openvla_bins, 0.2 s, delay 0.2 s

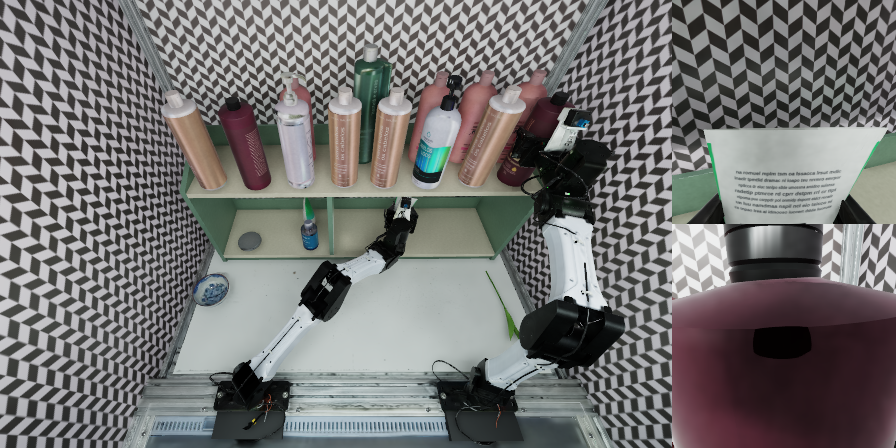R 500 -226 683, 10 -84 54, 99 8 -7, 77. L 240 -62 990, 26 -75 61, 97 20 -17, 60. Camera 899, -1 -63 -78

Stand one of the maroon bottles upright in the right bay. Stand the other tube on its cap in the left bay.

128 129 128 129 128 128 100 128 128 128 128 128 128 54
